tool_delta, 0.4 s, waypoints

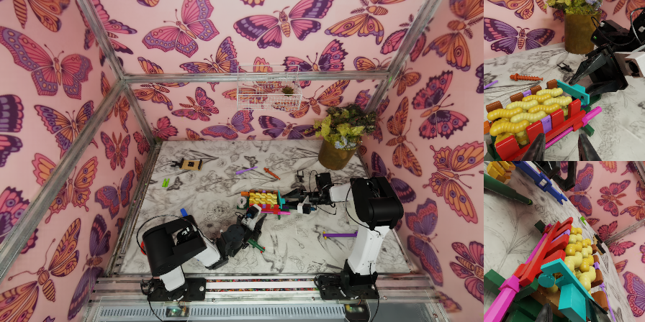R 175 815 440, -99 16 1, -12 -76 63, 29. L 63 772 357, 63 16 76, 77 -1 -64, 32. Camera 885, -1 78 63, 100 2 0

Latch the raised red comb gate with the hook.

R506507498501500503501 L500500500500500500499
